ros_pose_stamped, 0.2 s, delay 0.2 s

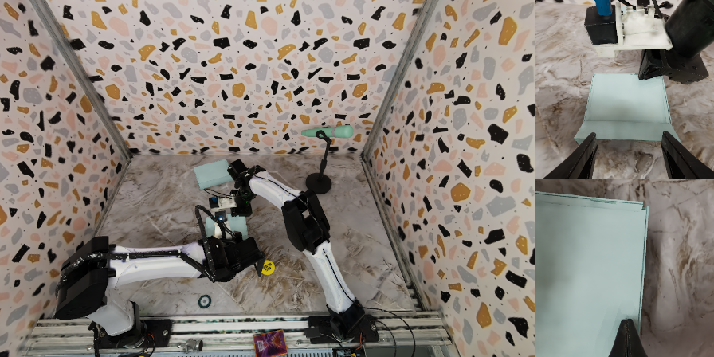R 378 39 56, -2 39 -92, 97 21 7, 0. L 242 50 133, 80 14 -58, 18 -98 0, 57. Camera -142 -67 858, 66 -3 -75, -2 -100 1
right_pose: {position: {x: 0.3777, y: 0.0385, z: 0.0560}, orientation: {x: -0.609, y: -0.767, z: -0.150, w: 0.134}}
right_gripper: {position: 0.0000}
left_pose: {position: {x: 0.2424, y: 0.0504, z: 0.1328}, orientation: {x: -0.886, y: -0.080, z: -0.455, w: 0.039}}
left_gripper: {position: 0.0568}

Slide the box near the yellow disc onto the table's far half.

right_pose: {position: {x: 0.3719, y: 0.0358, z: 0.0503}, orientation: {x: -0.612, y: -0.766, z: -0.136, w: 0.139}}
left_pose: {position: {x: 0.2623, y: 0.0694, z: 0.0903}, orientation: {x: -0.906, y: -0.060, z: -0.417, w: 0.040}}
left_gripper: {position: 0.0580}
